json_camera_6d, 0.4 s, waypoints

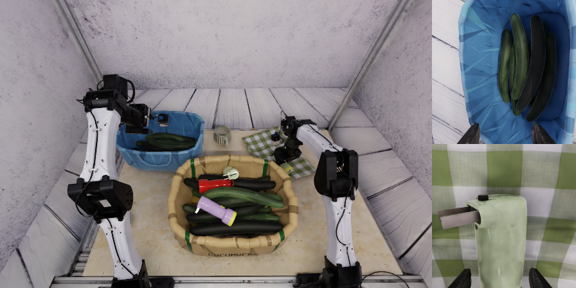R 320 85 943, -2 62 79, 92 -29 25, 48. L -251 -73 748, 25 14 96, -6 99 -13, 43. Camera 803, -1 -66 -75
{"right": {"position": [0.320, 0.085, 0.943], "rotation": [-0.381, -0.733, 0.563, 0.924, -0.289, 0.249], "gripper": 0.048}, "left": {"position": [-0.251, -0.073, 0.748], "rotation": [0.966, 0.029, -0.256, -0.064, 0.989, -0.133], "gripper": 0.043}}

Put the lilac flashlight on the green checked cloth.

{"right": {"position": [0.295, 0.005, 0.808], "rotation": [-0.483, -0.756, 0.442, 0.871, -0.367, 0.326], "gripper": 0.047}, "left": {"position": [-0.251, -0.073, 0.748], "rotation": [0.967, 0.029, -0.254, -0.064, 0.989, -0.133], "gripper": 0.043}}
